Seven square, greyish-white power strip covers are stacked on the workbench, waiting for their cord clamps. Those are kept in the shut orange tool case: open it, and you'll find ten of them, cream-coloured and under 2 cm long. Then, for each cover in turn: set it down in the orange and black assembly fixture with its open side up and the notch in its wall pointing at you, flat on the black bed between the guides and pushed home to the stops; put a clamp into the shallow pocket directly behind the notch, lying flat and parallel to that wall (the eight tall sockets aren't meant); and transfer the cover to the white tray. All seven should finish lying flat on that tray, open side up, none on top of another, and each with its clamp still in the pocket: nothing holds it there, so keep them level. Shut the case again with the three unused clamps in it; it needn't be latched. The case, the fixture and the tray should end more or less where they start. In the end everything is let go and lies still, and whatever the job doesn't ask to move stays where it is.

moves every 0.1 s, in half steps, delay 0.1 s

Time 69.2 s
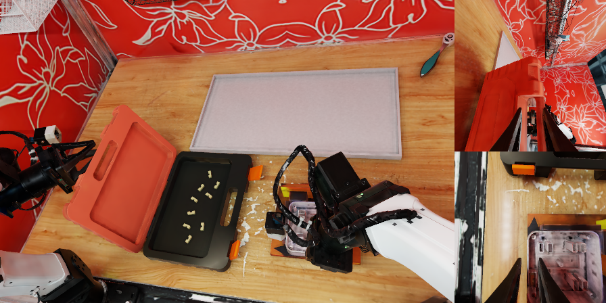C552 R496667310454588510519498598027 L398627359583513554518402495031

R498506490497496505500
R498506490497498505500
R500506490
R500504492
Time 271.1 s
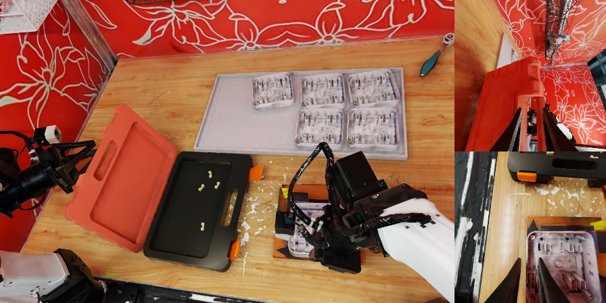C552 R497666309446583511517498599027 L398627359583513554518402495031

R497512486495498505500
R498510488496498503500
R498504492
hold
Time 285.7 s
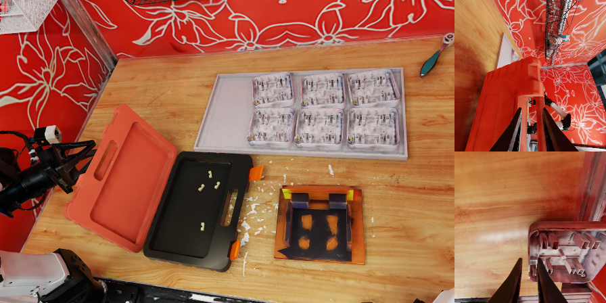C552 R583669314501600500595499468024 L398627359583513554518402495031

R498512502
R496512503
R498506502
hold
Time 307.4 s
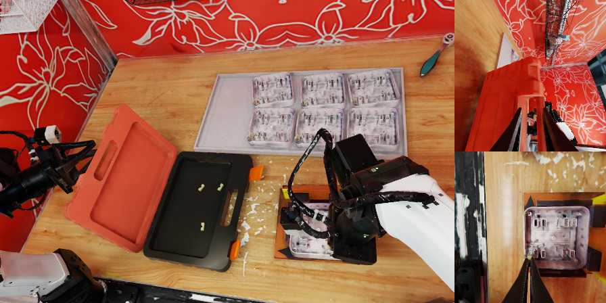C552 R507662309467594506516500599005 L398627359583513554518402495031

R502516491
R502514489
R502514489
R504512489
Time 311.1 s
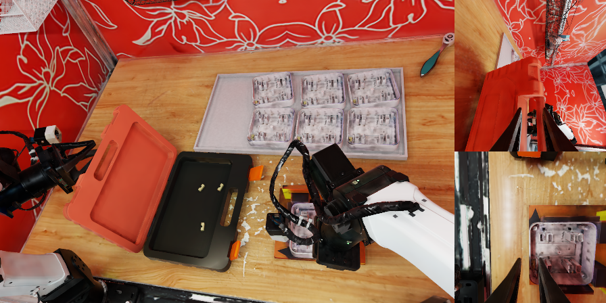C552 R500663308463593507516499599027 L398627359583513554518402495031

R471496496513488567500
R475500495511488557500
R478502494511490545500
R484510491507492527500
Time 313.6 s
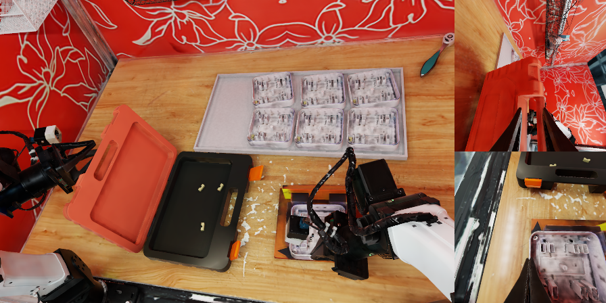C552 R498667307434575509514500599002 L398627359583513554518402495031

R501484485494502499499
R500472480494502499499
R500464478493502497499
R498452480493502497499
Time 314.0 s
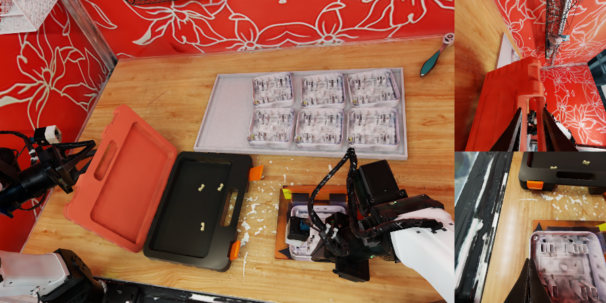C552 R498665306434575509514501599002 L398627359583513554518402495031

R499446484
R499444496497502496499
R500444502499502496499
R493450526504504497499
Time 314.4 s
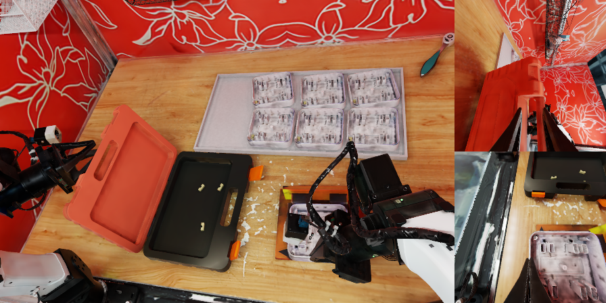C552 R497658304434574508515502599002 L398627359583513554518402495031

R485454546508506498499
R463468581508508498499
R445476613508510498499
R427480647510512498499
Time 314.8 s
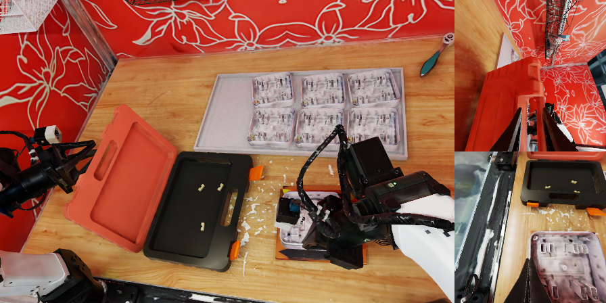C552 R494653309433574508515502599002 L398627359583513554518402495031

R417482667512514498499
R411478677514514499499
R407478678514514499499
R408484671510512500499
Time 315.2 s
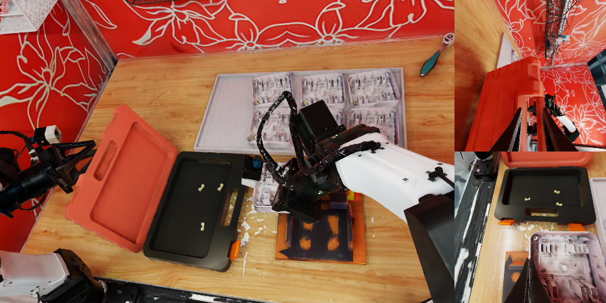C552 R481654331435576507517505598002 L398627359583513554518402495031

R410488663508512498499
R414492652508510498499
R420494640508510498499
R433498615505508497499
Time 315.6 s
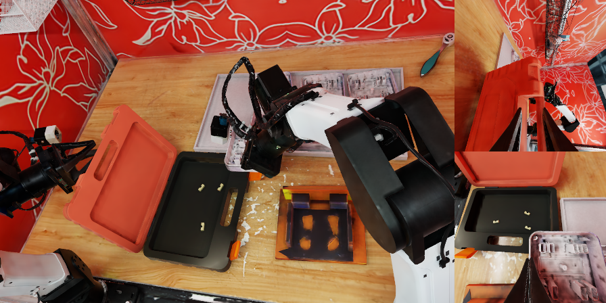C552 R467654356435575511520504598002 L398627359583513554518402495031

R443504595504506497499
R452510579501504496499
R453516572499504496499
R453520572499504496499
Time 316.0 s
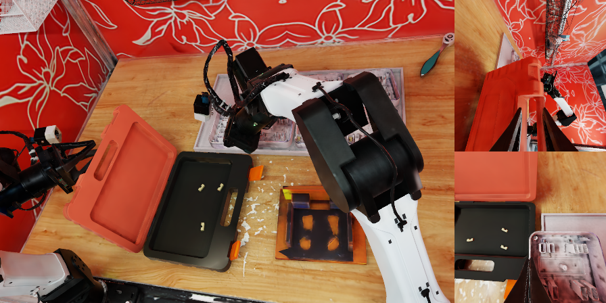C552 R458655372435575512521503598002 L398627359583513554518402495031

R453522572499504494499
R458518565503502495499
R461512559505502497499
R476506533
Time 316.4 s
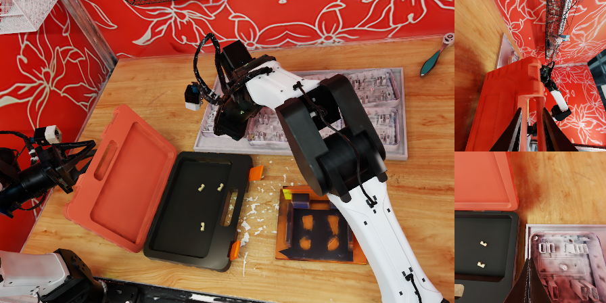C552 R451659384435575513522502598002 L398627359583513554518402495031

R485502519
R491500506
R491496508
R490496510504504497499
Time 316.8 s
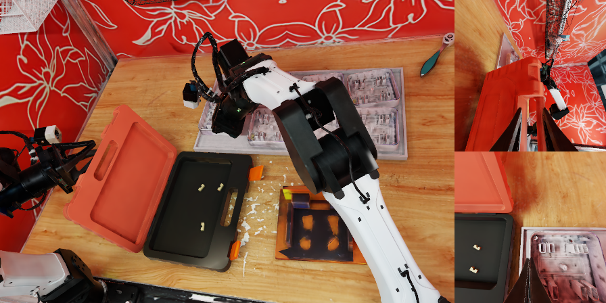C552 R450660386435575512521503598002 L398627359583513554518402495031

R490496510505504497499
R489496508
R495500505
R497500507
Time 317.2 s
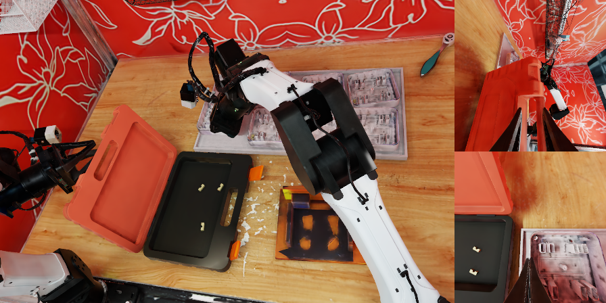C552 R449660386436576513522502597002 L398627359583513554518402495031

R500498508
R500498508
R499498506
R499498504
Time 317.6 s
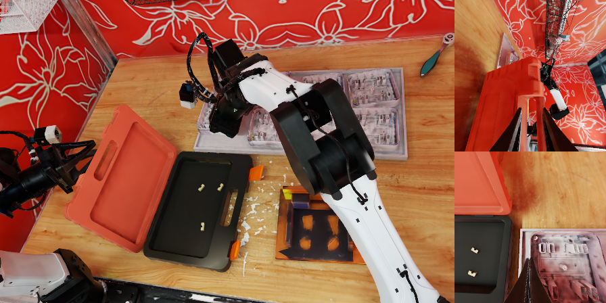C552 R448660386436576515523501597002 L398627359583513554518402495031

hold
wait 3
R503512505
R504524509502500502499
R504532507
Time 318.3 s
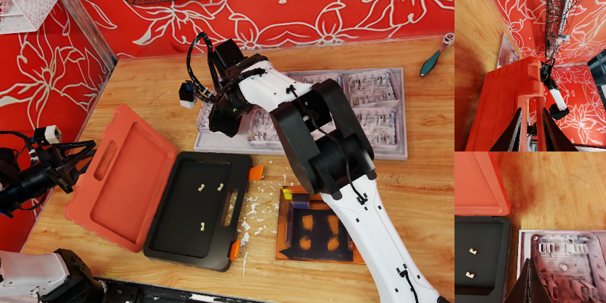C552 R448660387436575515523500597002 L398627359583513554518402495031

R500536502
R503538495
R505540495
R506536491495498497499
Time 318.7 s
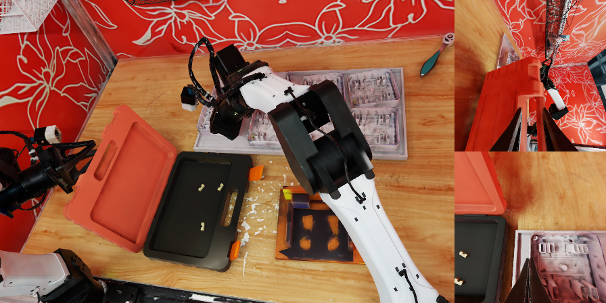C552 R448664388435574517523498597002 L398627359583513554518402495031

R506532491495498497499
R506524489
R506516491
R506514491
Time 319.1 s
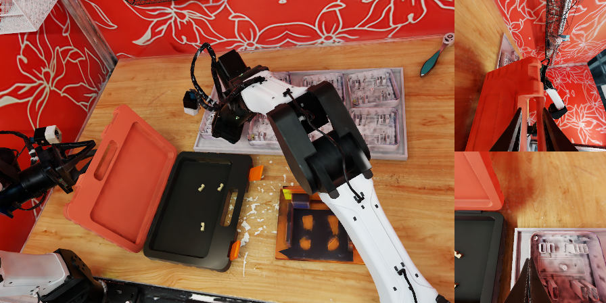C552 R448667388436575516523499597002 L398627359583513554518402495031

R506514491
R506514491
R506514491
R504510491
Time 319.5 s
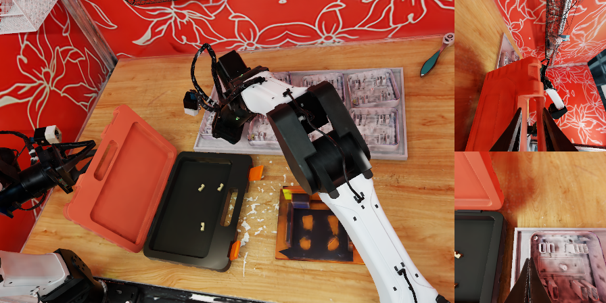C552 R448667388436575516523499597002 L398627359583513554518402495031

R503504495
hold
hold
hold
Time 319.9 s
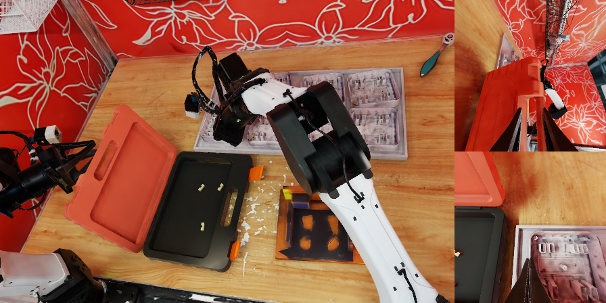C552 R448669387436576515522500597002 L398627359583513554518402495031

R502500500498500500515
R502498498498500500515
R502498498498500500516
R501498496498500500505
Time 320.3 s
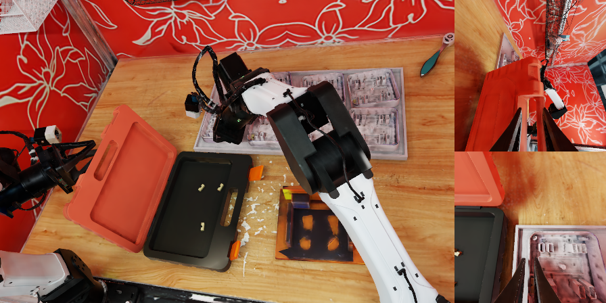C552 R448669387436576515522500597016 L398627359583513554518402495031

R501496494
R501494494496500499500
R501486494
R501476494
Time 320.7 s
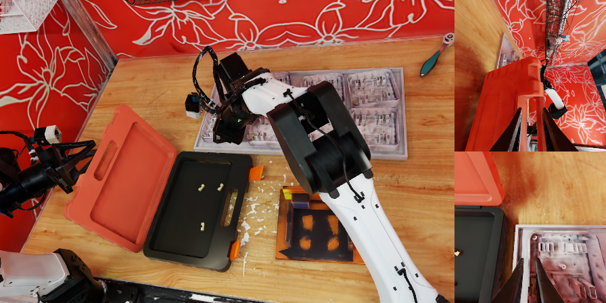C552 R449669387437576514522500597019 L398627359583513554518402495031

R499462496
R500448498
R500440498498500500500
R499430496
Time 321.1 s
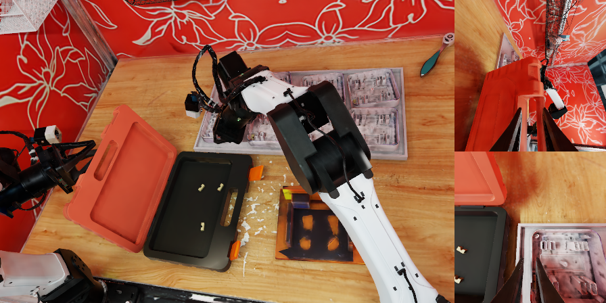C552 R449667386438577513522502597019 L398627359583513554518402495031

R501408504502504502500
R506396509504508501500
R540386506502540500505
R576384501499570496505
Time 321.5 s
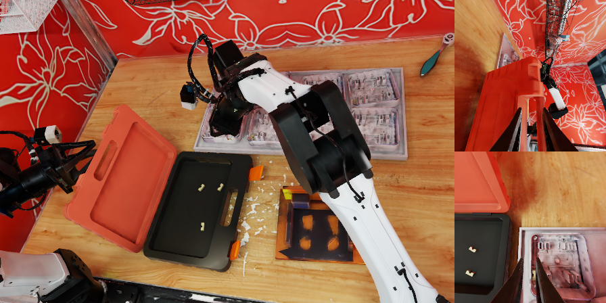C552 R449660387438577513524503597020 L398627359583513554518402495031

R628392477490602492509 L502500498
R657398471489624488507 L503500495498500498500
R676414461487636484510 L503492495
R683426456484640483507 L503484495497502496500
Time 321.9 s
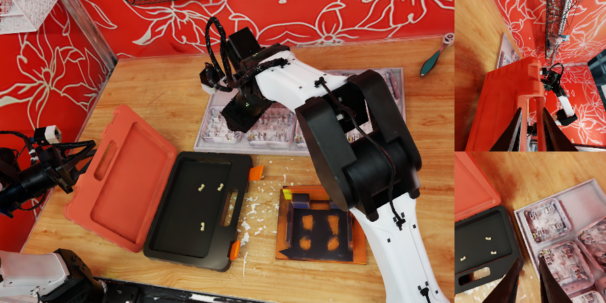C552 R468648379454584530563507577032 L398627359583513554518402495031

R680434452484638481510 L506480499497504496500
R682442441482636479507 L509478502
R662448445484618481508 L515484501500506498500
R644454445486602482505 L520486498499506496500
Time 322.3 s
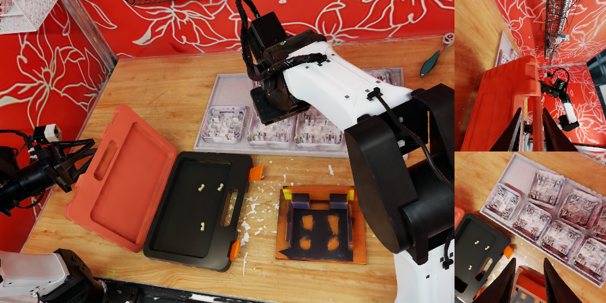C552 R493638372485589543597505524044 L399625359584513553517402497031

R606462461491574487505 L519490494500506498500
R573460475498552492500 L519494492
R543460489505532495500 L511500494
R526460495507520496500 L507502496
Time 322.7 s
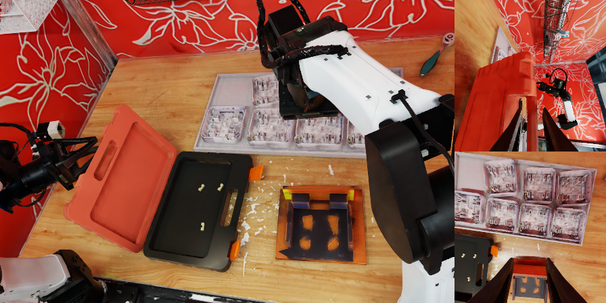C552 R507636367504593537599500489049 L402624358585513550517401496031

R518462497507514496500
R514462499509510496500
R515464501509508496500
R513466502509506496500 L504502497
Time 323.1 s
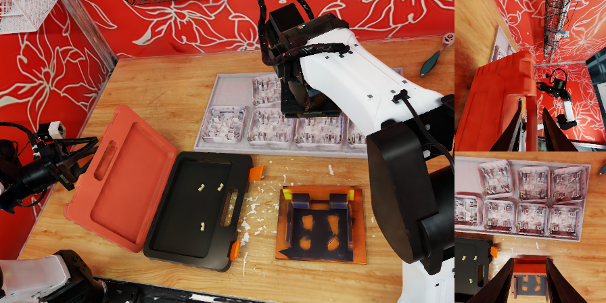C552 R508635366506593537599500485049 L402624358585512551516401497031

R510470500509506496500 L504502497
R508478500505504497500
R504492499
hold
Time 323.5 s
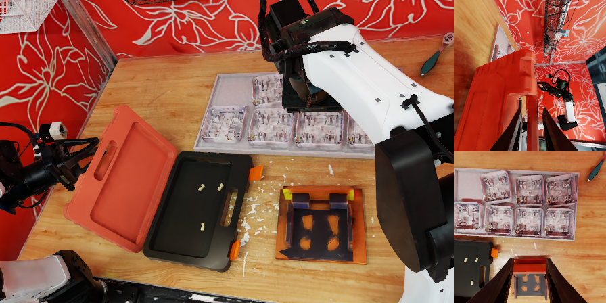C552 R510631366508591540598499482049 L402624358586512550516401497031

R498506500
R498506500
R498506500
R498506502
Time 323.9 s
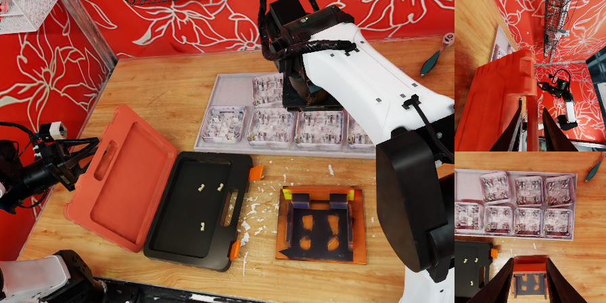C552 R510630366509591540598499482049 L402624358586512550516401497031

R498506502
R498506502
R498506500
R498506500
R498506500
R498506500
R498506500
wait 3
L500500500500502498495
L500500500500502498495
